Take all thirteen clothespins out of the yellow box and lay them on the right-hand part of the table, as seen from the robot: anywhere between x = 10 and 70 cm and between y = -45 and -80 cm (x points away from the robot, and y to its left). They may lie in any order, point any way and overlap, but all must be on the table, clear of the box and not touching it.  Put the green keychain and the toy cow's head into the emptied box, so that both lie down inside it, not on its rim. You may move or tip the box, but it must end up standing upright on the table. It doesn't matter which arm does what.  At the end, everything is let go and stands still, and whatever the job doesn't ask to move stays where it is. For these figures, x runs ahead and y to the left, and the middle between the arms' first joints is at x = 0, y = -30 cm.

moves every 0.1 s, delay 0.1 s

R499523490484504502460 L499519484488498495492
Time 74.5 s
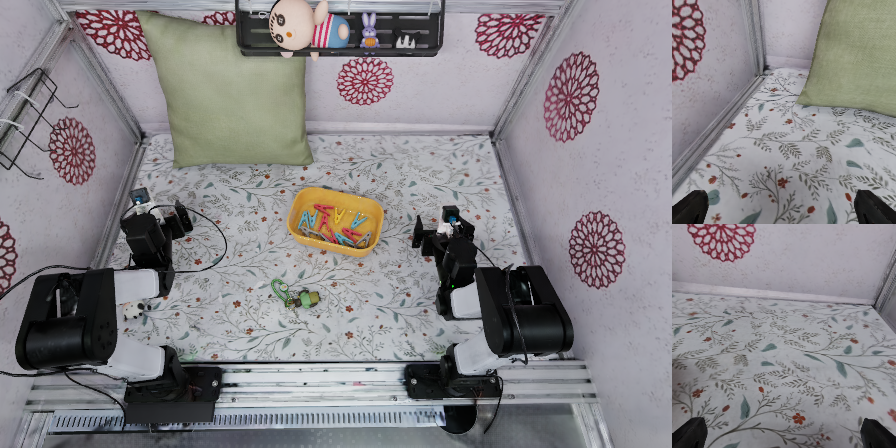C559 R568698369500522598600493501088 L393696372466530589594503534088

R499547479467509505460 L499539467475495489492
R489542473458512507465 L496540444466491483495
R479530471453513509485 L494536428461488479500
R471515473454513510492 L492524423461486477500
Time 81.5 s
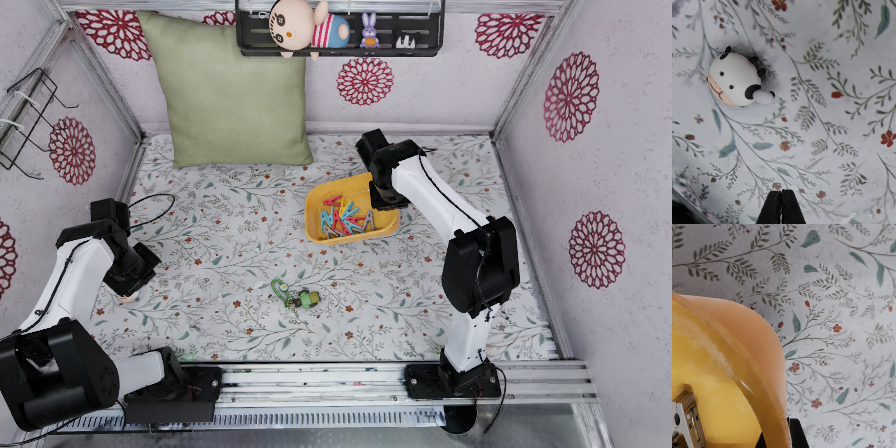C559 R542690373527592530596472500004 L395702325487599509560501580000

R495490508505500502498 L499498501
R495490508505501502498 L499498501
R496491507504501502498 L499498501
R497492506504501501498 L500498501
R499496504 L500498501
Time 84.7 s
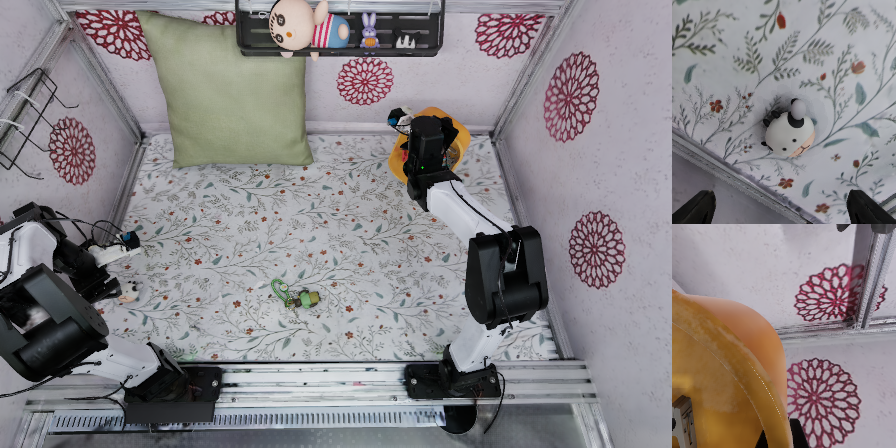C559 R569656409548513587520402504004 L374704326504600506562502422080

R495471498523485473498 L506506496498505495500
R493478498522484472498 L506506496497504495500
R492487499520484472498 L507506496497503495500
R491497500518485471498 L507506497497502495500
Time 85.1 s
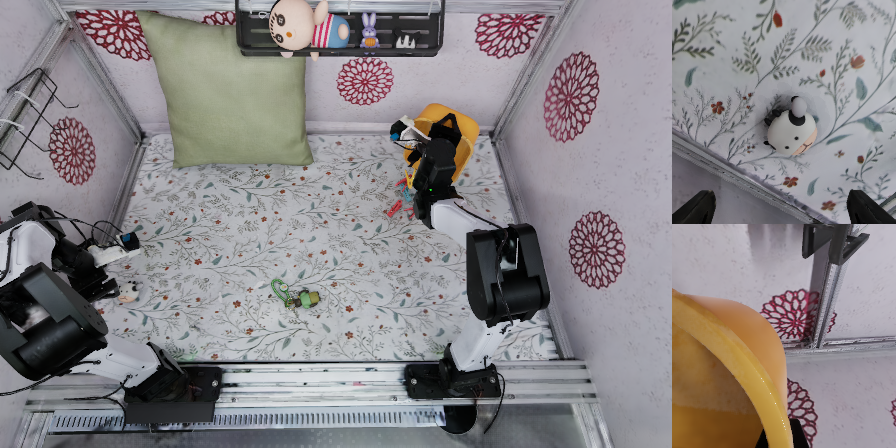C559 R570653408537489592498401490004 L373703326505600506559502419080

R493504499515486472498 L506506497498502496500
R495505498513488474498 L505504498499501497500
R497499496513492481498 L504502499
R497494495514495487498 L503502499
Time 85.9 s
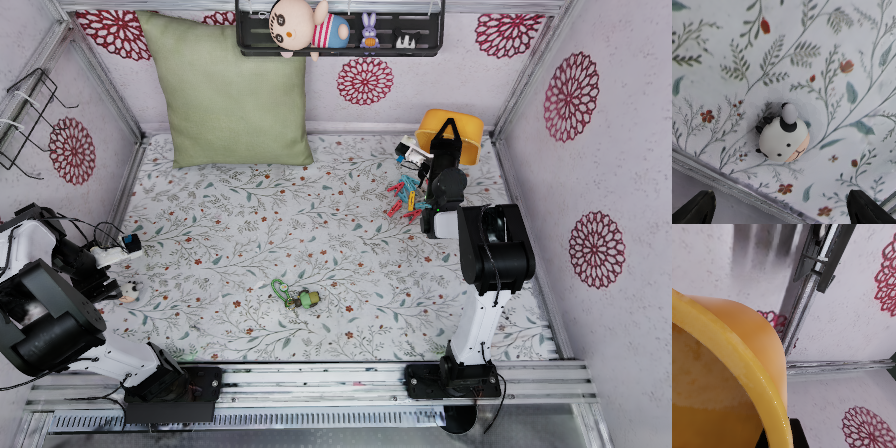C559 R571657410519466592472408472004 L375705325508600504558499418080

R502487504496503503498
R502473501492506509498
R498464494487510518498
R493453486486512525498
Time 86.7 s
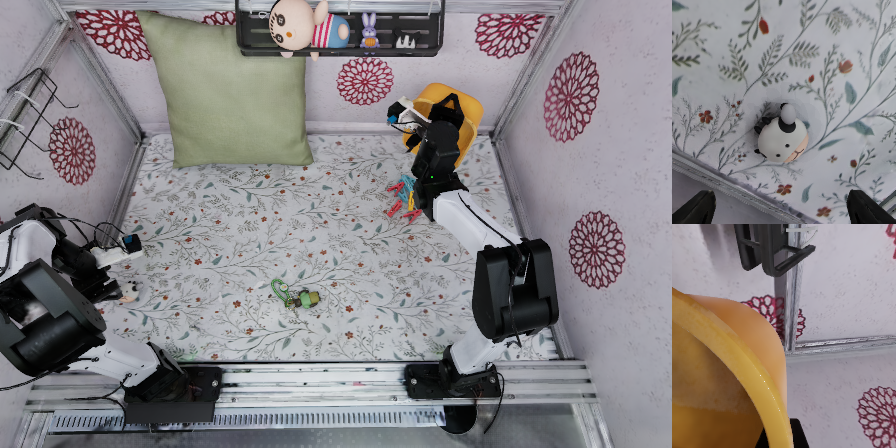C559 R566637406538488592499401488004 L375705325509600504558498418080

R468545456468518535498
R466547450469519535498
R462554449470519536498
R457565449469520537498
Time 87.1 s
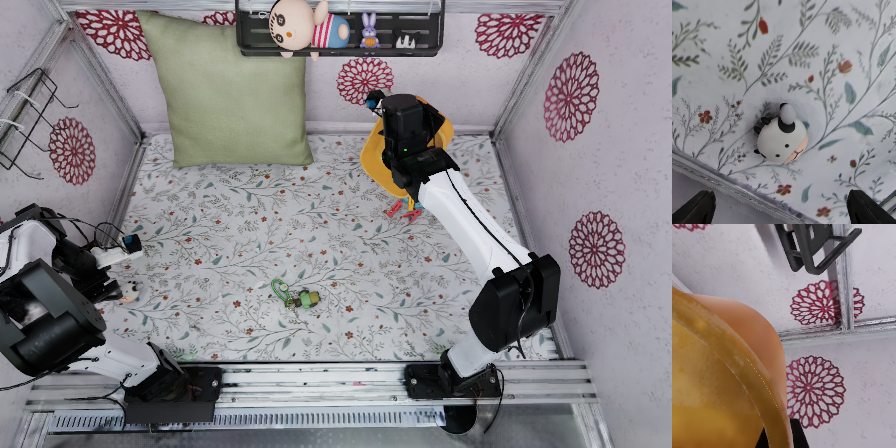C559 R551638395545529585540409511004 L375705325509600504558498418080

R454581450468519538498
R453588451467518538498
R458592454468516537498
R458589459471516537498
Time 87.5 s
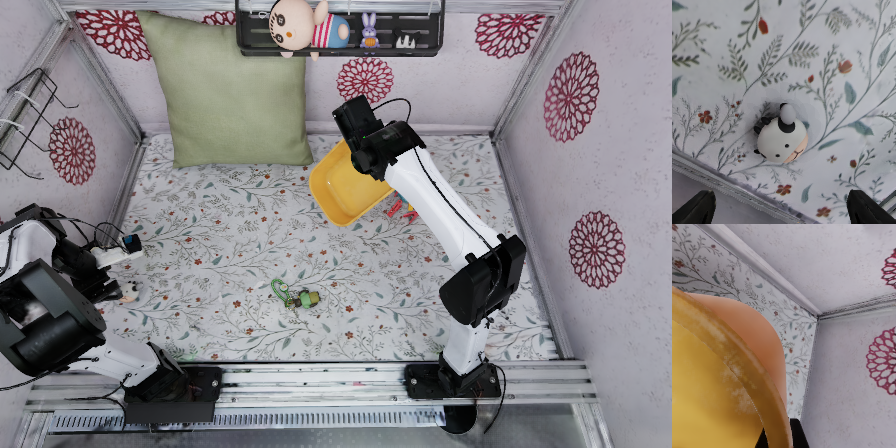C559 R534655384537564567572435523004 L375705325509600504558498418080

R459588465473514538498
R459591470473513538498
R464596476472511538498
R467594483474511539498
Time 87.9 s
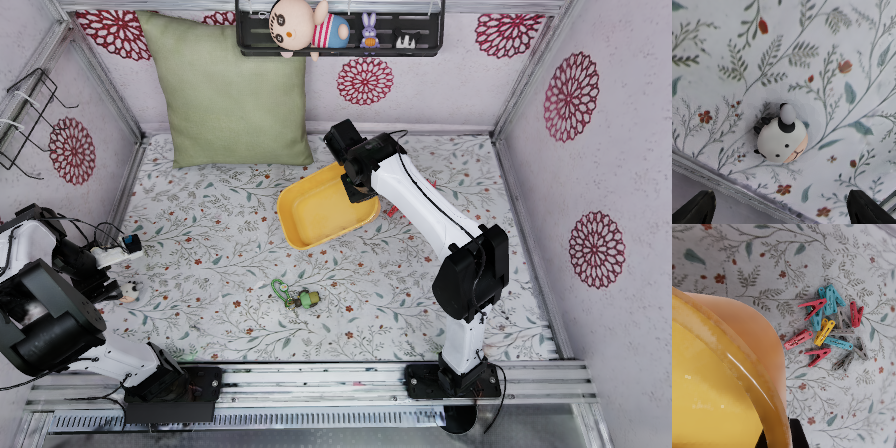C559 R524679374518588544592470524004 L375705325509600504558498418080

R478587491476511537498
R485580496478511534498
R488563498485507525498
R489551498490503516498
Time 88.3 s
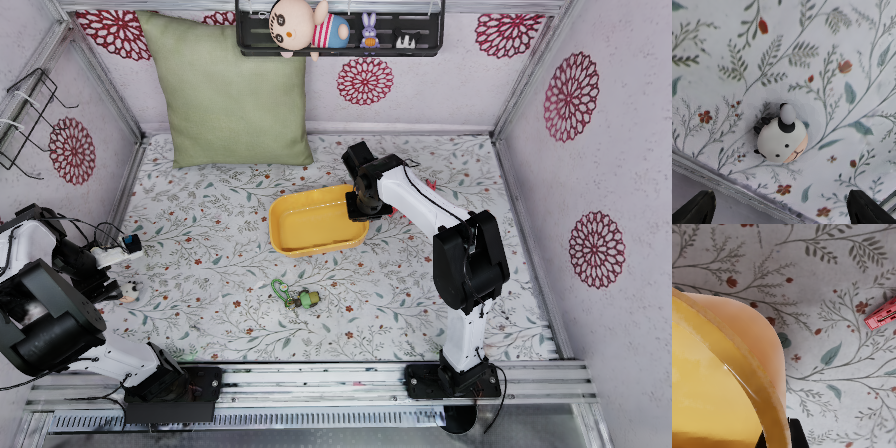C559 R522704371494597522599503513004 L375705325509600504558498418080

R489540495493500510498
R490536492494498506498
R494529490494498504498
R496522490494498503498
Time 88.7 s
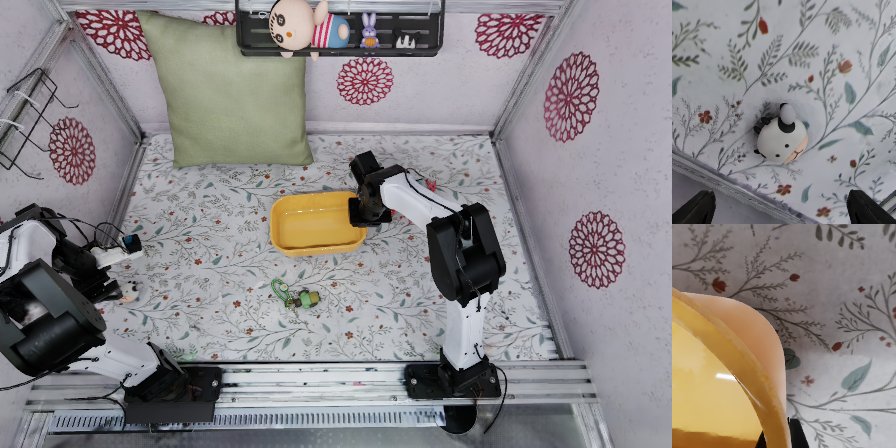C559 R521714372487597519599511510004 L375705325509600504558498418080

R496517490494498503498
R496515490494498503498
R497515489494498503498
R497515488493498502498
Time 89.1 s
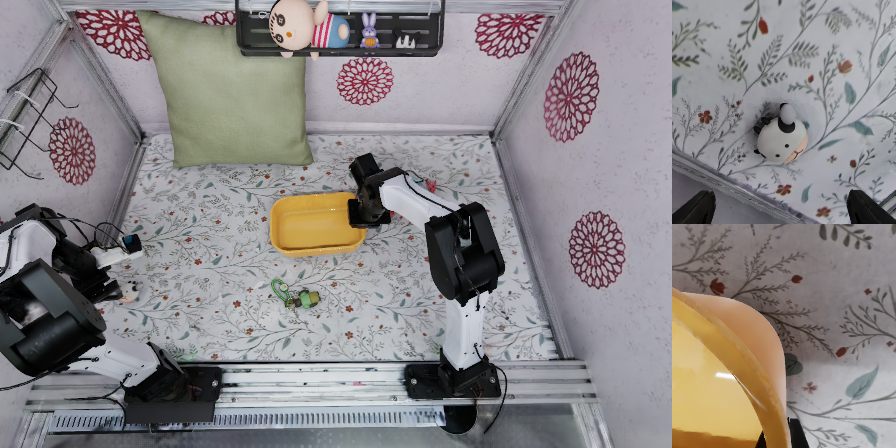C559 R521715372486597519599512510004 L375705325509600504558498418080

R498514489494499501498
R499510492496499501498
R500504494
R501501498
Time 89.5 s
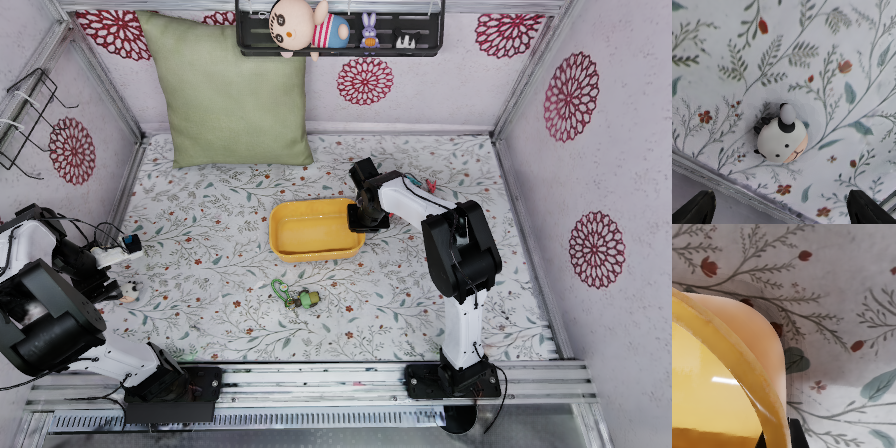C559 R520719370484598515598515510004 L375705325509600504558498418080

hold
hold
R502500497499499499540 L496511505503501502500
R503500494498499498540 L492522511505501504500
R505490491496499497530 L492536511505501504500
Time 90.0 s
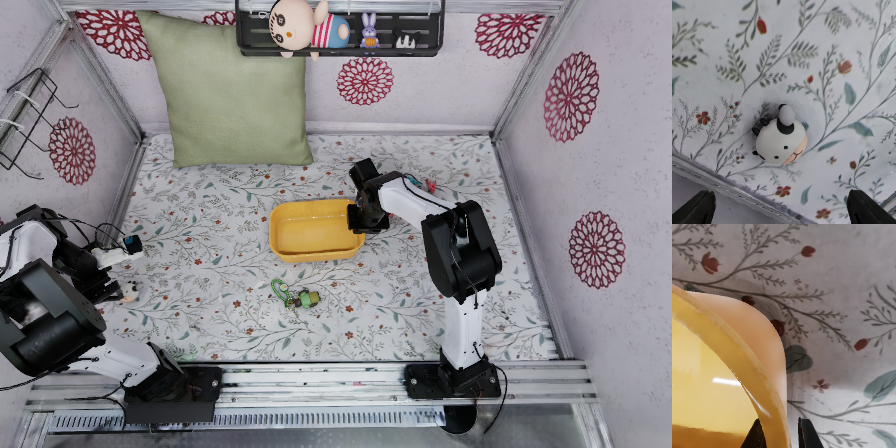C559 R520719369483598514598516510029 L375707325509600504558498418080

R508481487494500496505 L492543512505501504500
R507459490495500496500 L497540506502501502500
R505437497499499497500 L500532503500501500500
R508421512510499499500 L497517505
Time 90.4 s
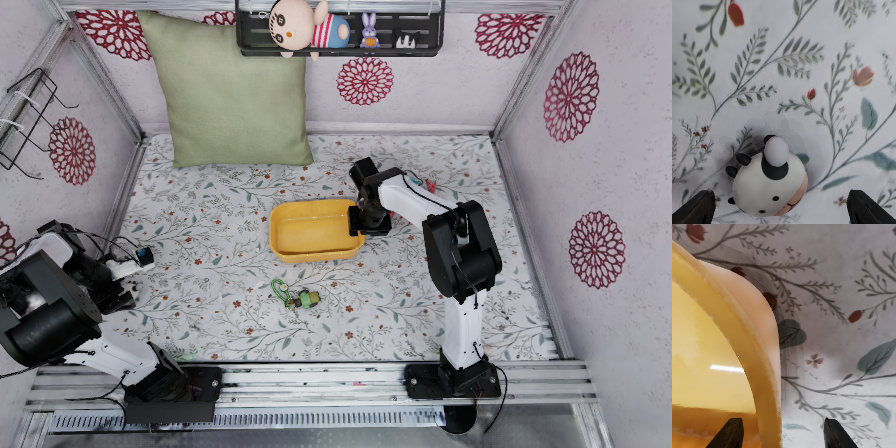C559 R521715366486599507599513509046 L377720323510599502558496418080

R513415521520498500500 L495507506502500502500
R536431524531499498500 L495502506503500502500
R558449528540501496500 L496501505502500502500
R576471521541503494500 L496501504
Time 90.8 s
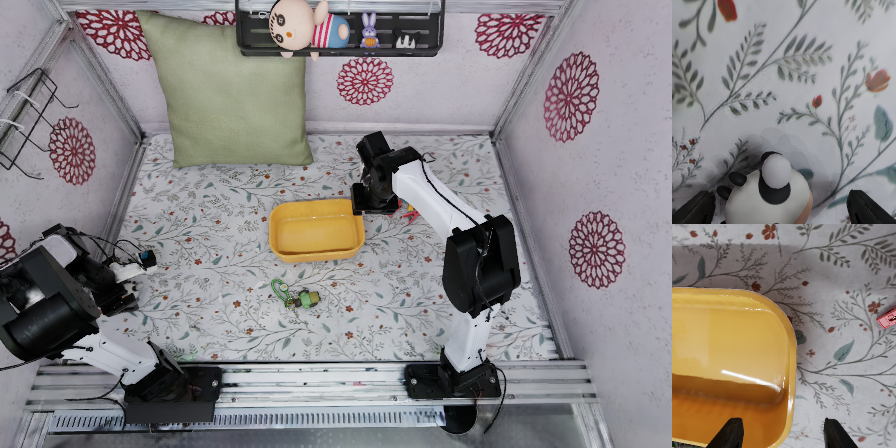C559 R524695371482595525598515514046 L377722324510599503558496418080

R579480519541503492500 L497500504
R571482517538502493500 L497500503
R565481515536502493500 L498500502
R550484511527503494500 L499500502
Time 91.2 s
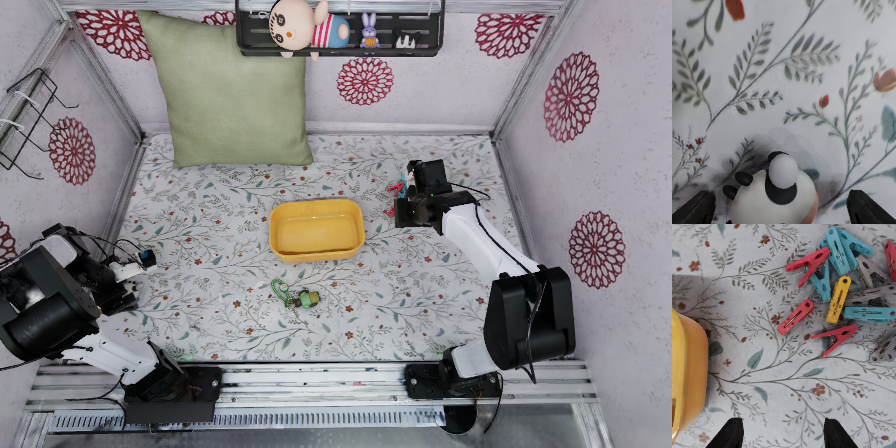C559 R550696369488585552599507511046 L376723324509600504558498418080

R538489506518504495500 L499500501
R519487508512502497500
R508486508510500498500
R503483509508500499500
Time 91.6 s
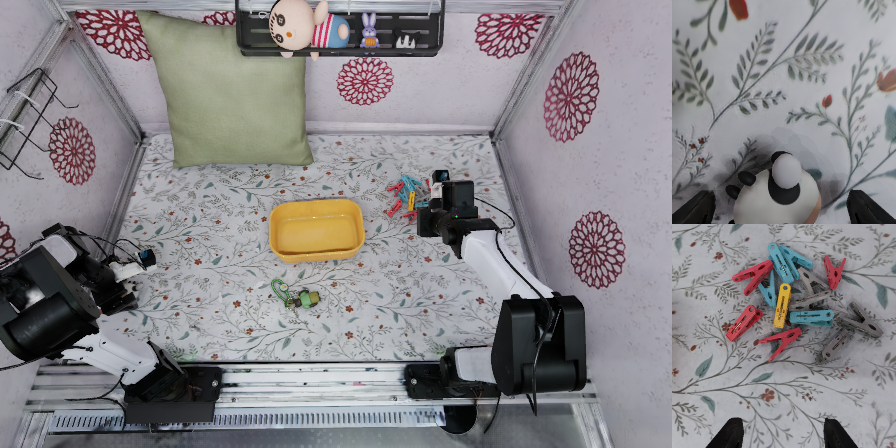C559 R562698368494578562600502507046 L376723325509600504558498418080

R503483508508500499500
R503484507507501499500
R503485507507501499500
R503487506505501499500
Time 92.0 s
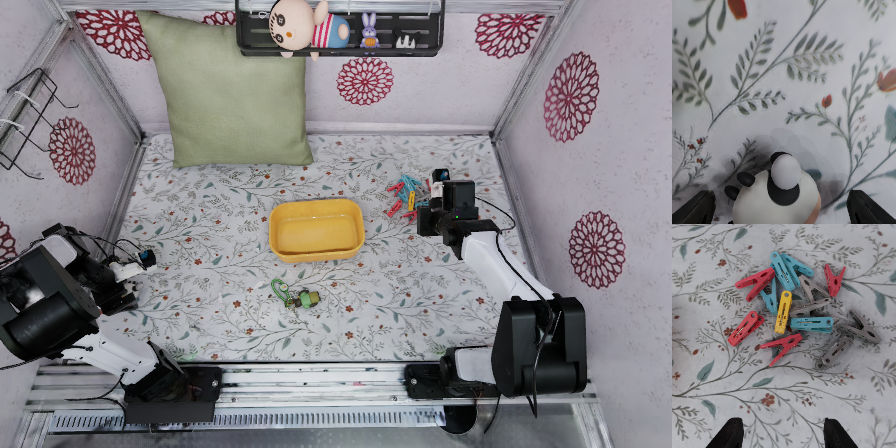C559 R562696369493576565600502508046 L376723325509600504558498418080

R503493504503501499500
R503497502
R502498502
R501498501
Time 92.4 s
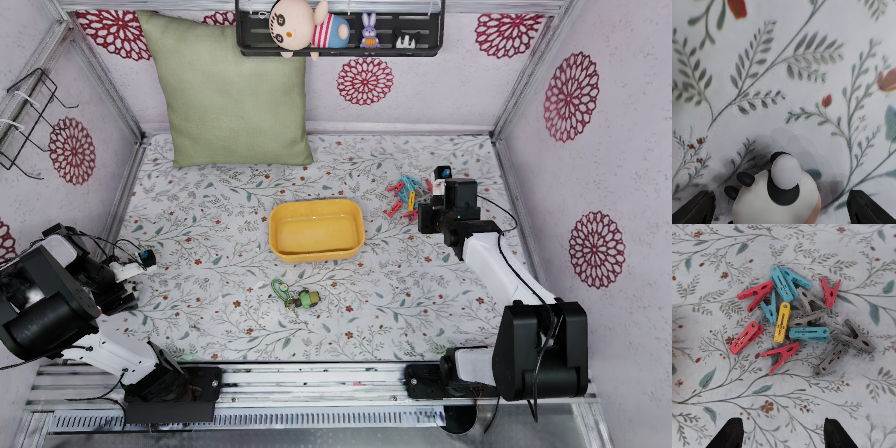C559 R562694370493574567600501508046 L376723325509600504558498418080

R501498501
R501498501
R501498501
hold
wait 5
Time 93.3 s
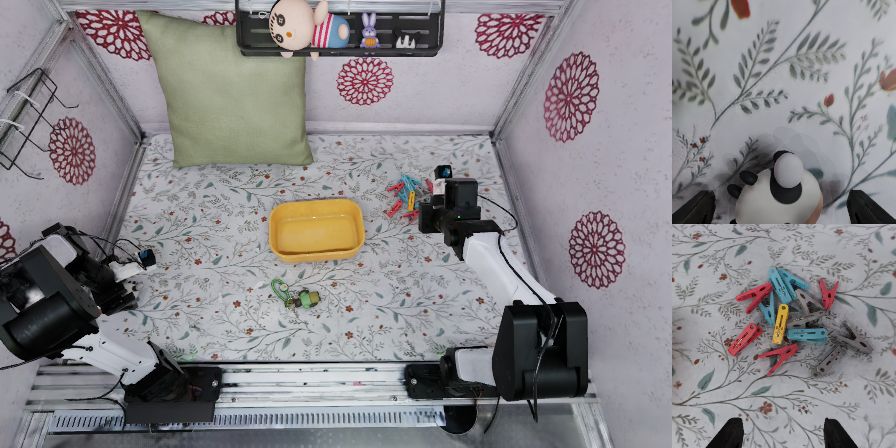C559 R562694370494573568600501508046 L376723325509600504558498418080

hold
hold
hold
L501500500500500500460
L501500500500500500460
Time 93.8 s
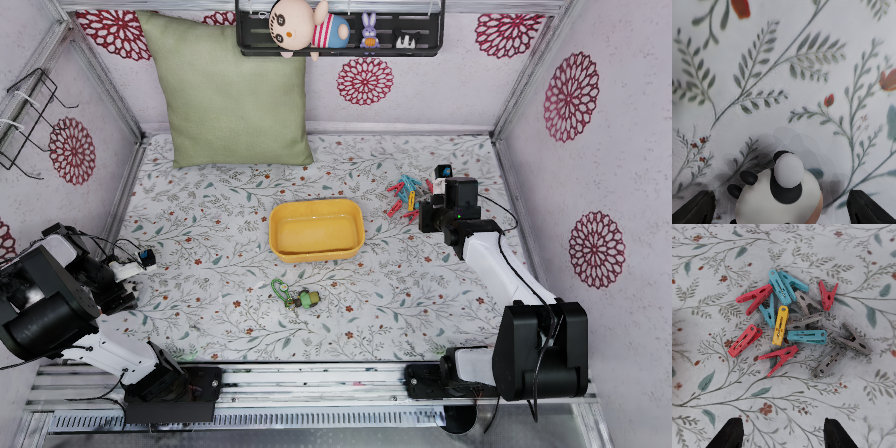C559 R562693371494573568600501508046 L376723325509600504558498418071

L500500500500500500460
L500500499500500500460
L500500499500500500460
L500500499500500500460
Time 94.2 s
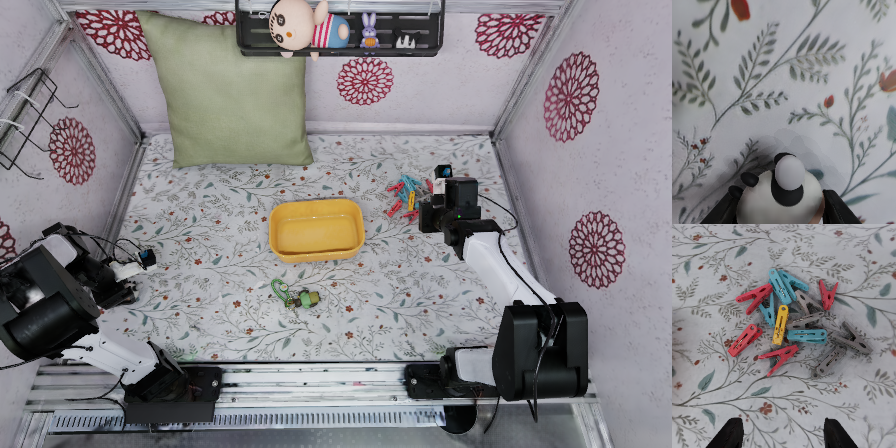C559 R562693370494573568600501508046 L376723325509600504557498418048

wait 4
L506488492497500497490
L513476486494500494490
L515452488495499495490
L514432494497498497490
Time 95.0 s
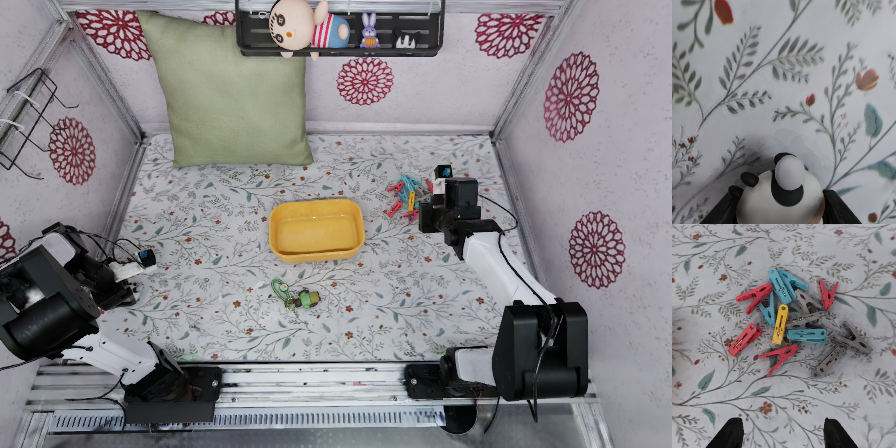C559 R562693370494573568600501508046 L377720323512599500557493418048

L526429508502499499490
L541437517504501500490
L562460522504503498490
L571475527505504497490
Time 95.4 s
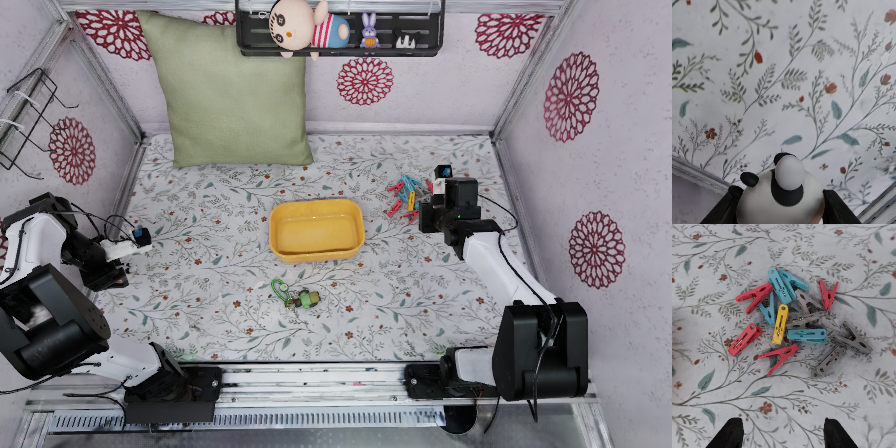C559 R562693370494573568600501508046 L384700329508600504554499416048

L575483529506504496490
L575485531507504496490
L575484532508504497490
L574482536510505497490
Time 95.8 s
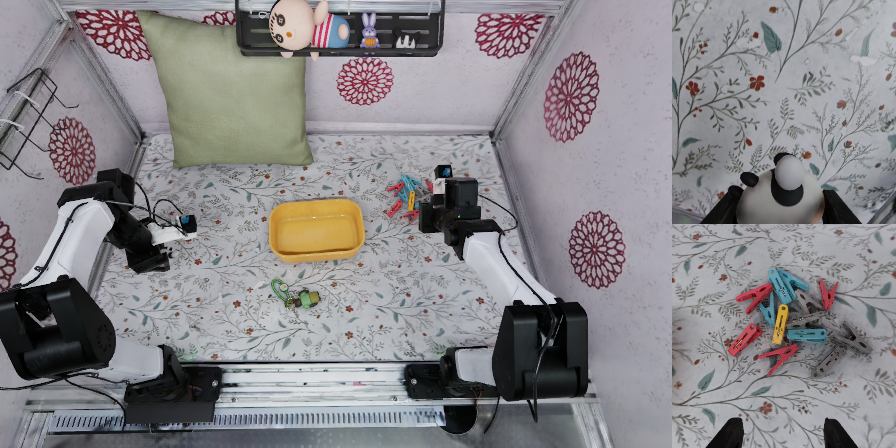C559 R562693370494573568600501508046 L408696337510599504542500409048

L575484538510505496490
L575489539509506496490
L576495538508507495490
L577497538508507495490
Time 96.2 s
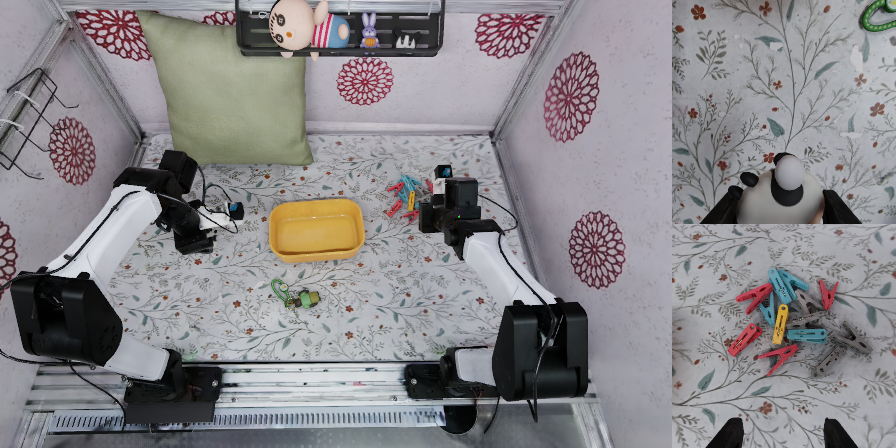C559 R562693370494573568600501508046 L433692347512599509528506404048

L577500539509508495490
L579502540509508495490
L574507537509508496490
L570511535508508496490
